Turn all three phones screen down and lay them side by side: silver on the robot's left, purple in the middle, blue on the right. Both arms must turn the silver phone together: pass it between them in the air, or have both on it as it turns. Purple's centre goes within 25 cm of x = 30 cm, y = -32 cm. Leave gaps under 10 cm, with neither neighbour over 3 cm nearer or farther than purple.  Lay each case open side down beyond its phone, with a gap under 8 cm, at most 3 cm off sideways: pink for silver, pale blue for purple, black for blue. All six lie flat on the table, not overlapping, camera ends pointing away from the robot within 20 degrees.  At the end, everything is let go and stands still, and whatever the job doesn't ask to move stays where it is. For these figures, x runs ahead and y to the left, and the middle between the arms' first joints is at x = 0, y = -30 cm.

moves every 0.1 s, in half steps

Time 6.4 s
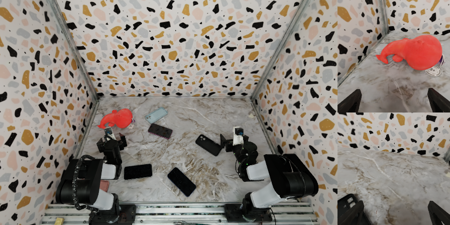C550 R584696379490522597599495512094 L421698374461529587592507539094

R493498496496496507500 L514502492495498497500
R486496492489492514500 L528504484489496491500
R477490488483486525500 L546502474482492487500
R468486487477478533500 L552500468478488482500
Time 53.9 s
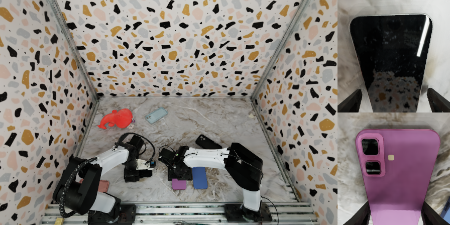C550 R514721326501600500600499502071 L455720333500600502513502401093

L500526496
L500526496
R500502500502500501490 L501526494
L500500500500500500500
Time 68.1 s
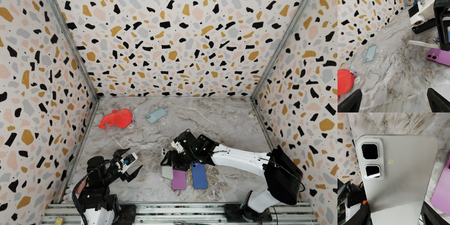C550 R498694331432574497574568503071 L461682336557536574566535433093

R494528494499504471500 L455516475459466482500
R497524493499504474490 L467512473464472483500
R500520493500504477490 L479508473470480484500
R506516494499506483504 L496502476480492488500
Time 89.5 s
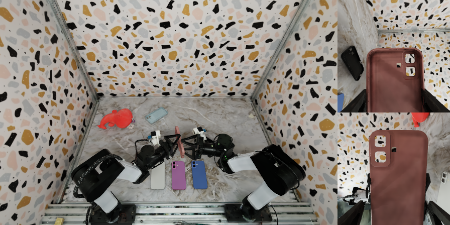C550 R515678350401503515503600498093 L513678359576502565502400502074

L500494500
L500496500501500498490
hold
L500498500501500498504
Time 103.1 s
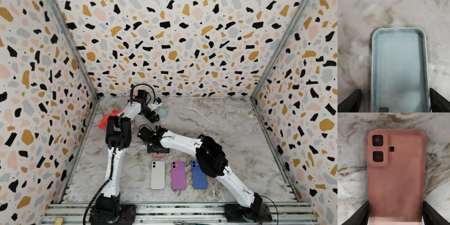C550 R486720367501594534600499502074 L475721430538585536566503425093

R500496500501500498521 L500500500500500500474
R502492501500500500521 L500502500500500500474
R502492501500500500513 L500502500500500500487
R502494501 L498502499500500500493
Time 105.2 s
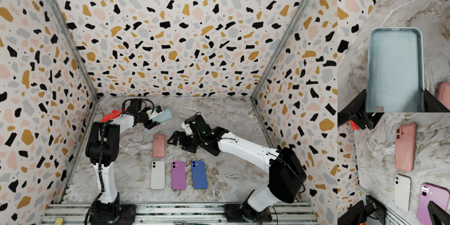C550 R509684354434572519574567502093 L482700408562561549538531413075

R511424467504480551500 L540390468555532487490
R516426463503480556500 L541392459555534487490
R519440465502484546500 L535402463547528489490
R524432468503484549500 L539396456551530486490
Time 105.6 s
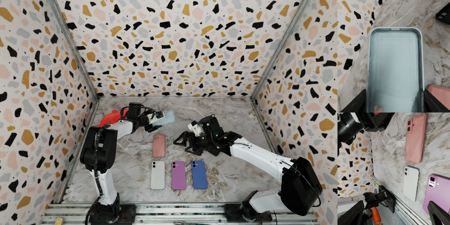C550 R513679349420559514560580502093 L487695401570551549529543414075

R521424466504482554500 L539396451553532486490
R520438468504484547500 L534408453548528487490
R521436466503484549500 L536404449549530488490
R521432466504482554500 L539400444553534486490
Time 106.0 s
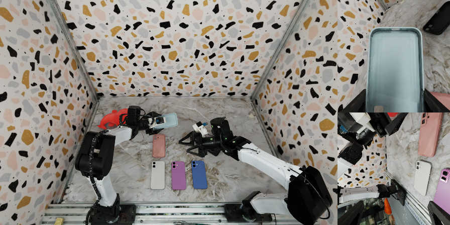C550 R518674346410543509543590500093 L491689393578542547520554418075

R521442469504484547500 L533410450547528489490
R521440469505482550500 L535408442549532488490
R518434467507480554500 L537410436552532487490
R519442469510484546500 L532418444545528488490
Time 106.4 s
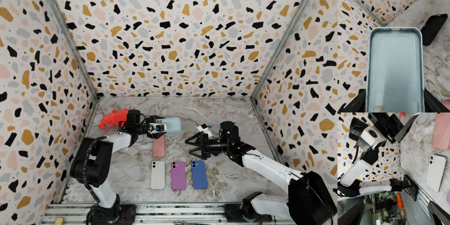C550 R522671343403522504522597493093 L496684382586531541511567426075

R517440468511484544500 L533416438548530487490
R516434470514484546500 L534414436551532486490
R516442474515486537500 L527424444544528489490
R511454478515488525500 L529422438548530487490
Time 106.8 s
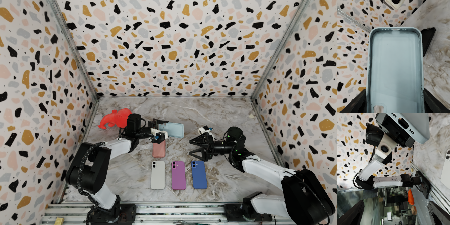C550 R523667342400507501507599492093 L500679375591523534505576435075

R506458483517492518500 L530422432551534486490
R505470484516494512500 L534424418555538487490
R506484487514496508500 L536420414558540486490
R506492487511498505500 L532422417559540484490
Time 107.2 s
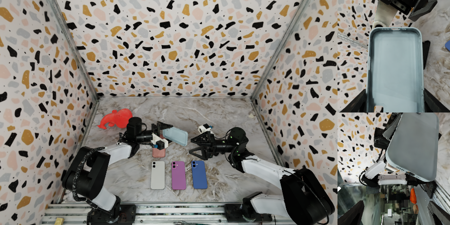C550 R523663340400502498502600495093 L505674364597514522499586450075

R505494491510498503500 L528428419559540484490
R503494495508500502500 L518440443545530488490
R502492497508500502500 L516442447545528488490
R502496497 L512446449542528488490
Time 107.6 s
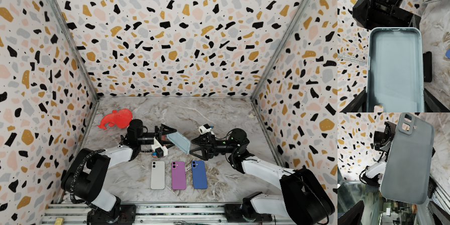C550 R524662340400501497501600498093 L508670356599507508497594466075

L511450451540526489490
L509454454540526489490
L509456459537524490490
L507460462534522490490
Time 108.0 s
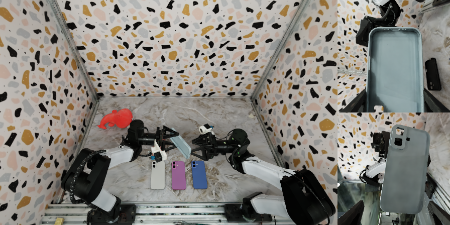C550 R524662339400501497501600499093 L510667351600503497497598480075

L506464466531520491490
L505464473529518492490
L506466475529518492490
L507466476529518492490
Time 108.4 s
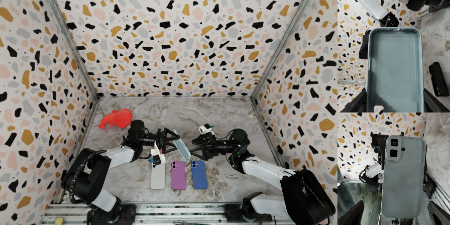C550 R524662339400501497501600500093 L511665347599501489498599490075

L507466481526516492490
L505468489520512494490
L504470498515506495490
L503472499512504496490
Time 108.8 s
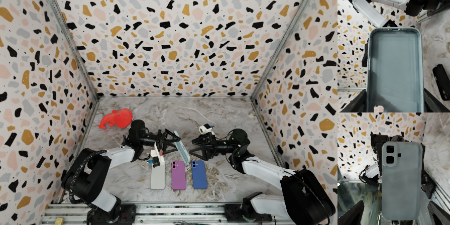C550 R524662339400501497501600500093 L512664345599500484499600496075

L503474502509502496490
L503474502507502497490
L502478501505502499490
L500486500
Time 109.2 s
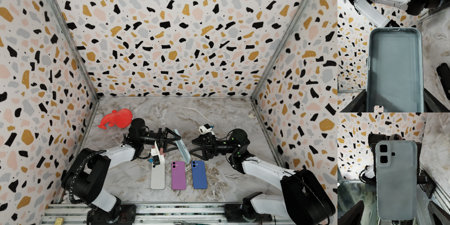C550 R524662339400501497501600500093 L512662345599500483500600500075

L499492497
L499494497
L499496497
hold
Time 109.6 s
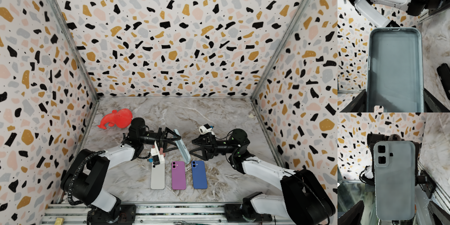C550 R524662339400501497501600500093 L512661345599500483500600500075

hold
hold
R486500496502496501500
R474500493503494502500
R473500495503494502500
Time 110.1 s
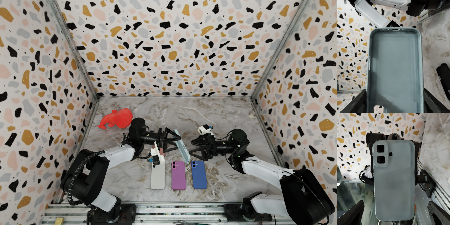C550 R523663339400501496501600499093 L512661345599500483500600500075

R471496494503496502500
R473490498505500503500
R472488497507500504500
R472488499507502504500
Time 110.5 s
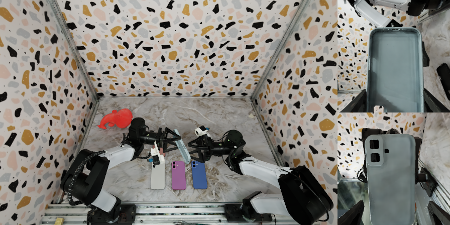C550 R519664337400501494501600499093 L512661345599500483500600500075

R474488501505502503500
R476488502505504503500
R476488502505504503500
R481488505505504503500
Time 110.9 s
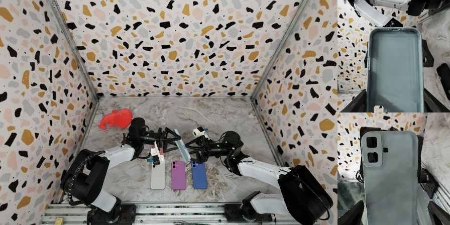C550 R517664336400501494501600499093 L512661345599500483500600500075

R487488506505502503500
R490488508505502503500
R491488506
R490488505
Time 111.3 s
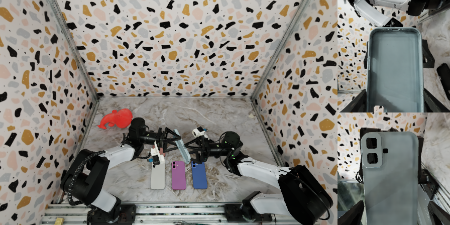C550 R516664336400501495501600499093 L512661345599500483500600500075

R491488504
R492488505505500503500
R495486504505500503500
R496488502
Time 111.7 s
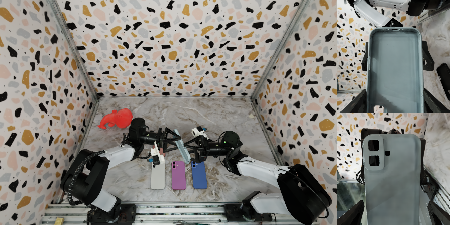C550 R516663336400500496500600500093 L512661345599500483500600500075

R497492501 L500500500501500498504
L500500500501500498490
L500500500500500500493
L500502500497500501493
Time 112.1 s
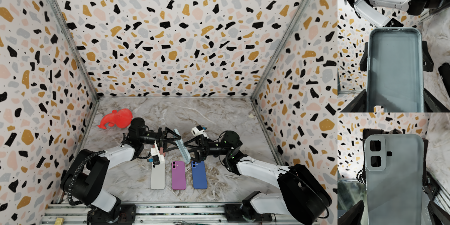C550 R515662336400500496500600501093 L512661345599500483501600501075

L500504500497500501493
hold
hold
hold
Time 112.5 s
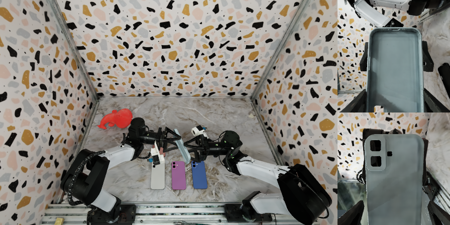C550 R515662336400500496500600501093 L512661345599500483501600501075

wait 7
L500504500
L500504500
R500502500500500500474
R500502500500500500474
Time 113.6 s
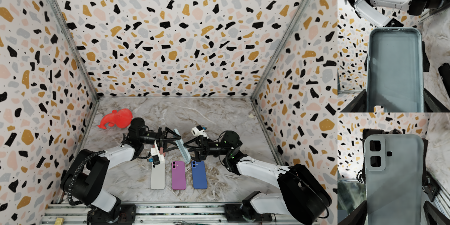C550 R515662337400500496500600502074 L512661345599500483501600501075

R500502500500500500487 L500504500
R500504500498500499494
R501504498498500499494
R501504498498500499494
R501504498498500499504
R501504498
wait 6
L500502500498500499520
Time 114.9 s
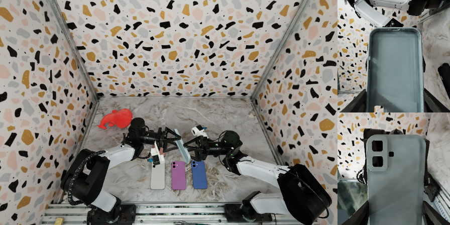C550 R515662337400500496500600502074 L512661345598499483501600501078

L500502500498500499520
L500500500500500500513
hold
L498496499
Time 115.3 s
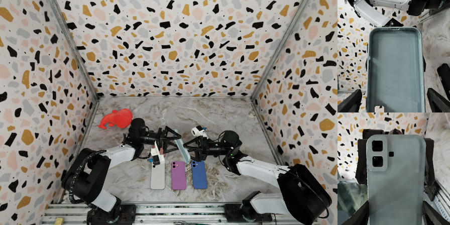C550 R515663337400501496501600500074 L512662345598499483501600500093

L498496499
R508498502 L487496494500506500500
R515496507 L474496489500512500500
R514500508505500496500 L459496482500510500500
R509504508505500491500 L450496479502506501500
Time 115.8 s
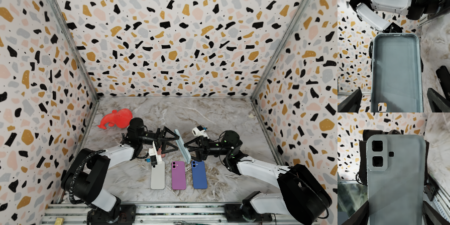C550 R516664337400502496502600500074 L509662344598499479501600499093

R504508509507500485500 L454496479492502502500
R502506513508502479500 L464498483484502504500
R500504519510504476500 L473506491465500507500
R499508521511504474500 L474508496453496509500
